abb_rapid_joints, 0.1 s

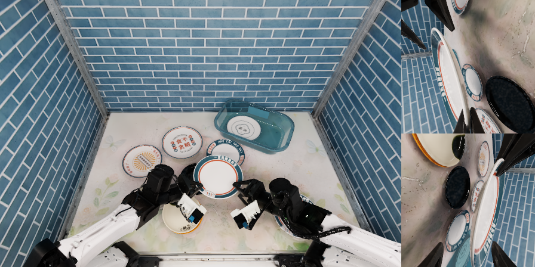R joints 46 52 23 1 -3 -92, 213 -73 158, 57 67 -47, 30 36 88, 55. L joints -34 60 28 1 23 103, 230 67 158, 43 -76 -49, -23 43 -87, 5. Camera -127 67 878, 64 -1 -77, -1 -100 0
T_ROB_R: MoveAbsJ [46.4,51.7,23.3,0.7,-3.2,-91.9], vmax, fine, tool0;
T_ROB_R: g_MoveTo 55.3;
T_ROB_L: MoveAbsJ [-34.2,60.3,28.3,0.8,22.8,103.1], vmax, fine, tool0;
T_ROB_L: g_MoveTo 4.7;

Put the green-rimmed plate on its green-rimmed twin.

T_ROB_R: MoveAbsJ [46.7,55.3,23.2,5.7,-2.5,-91.6], vmax, fine, tool0;
T_ROB_R: g_MoveTo 56.4;
T_ROB_L: g_MoveTo 0.0;
